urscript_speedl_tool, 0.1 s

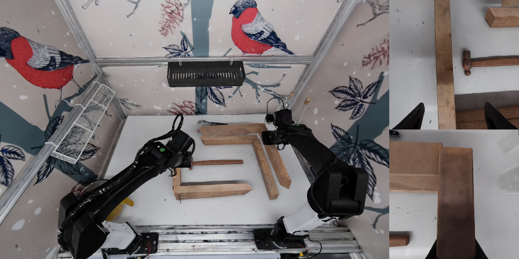R 378 653 477, 6 87 49, 100 -9 3, 30. L -77 618 339, 3 89 46, 100 -3 -1, 76. Camera 798, 0 77 64, 100 1 0

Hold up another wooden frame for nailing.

speedl(in_tool([0.000, 0.000, 0.000, 0.00, 0.00, 0.00]), a=5) # right
rq_move(255) # right
speedl(in_tool([-0.001, 0.002, 0.007, 0.01, -0.03, 0.01]), a=5) # left
rq_move(52) # left
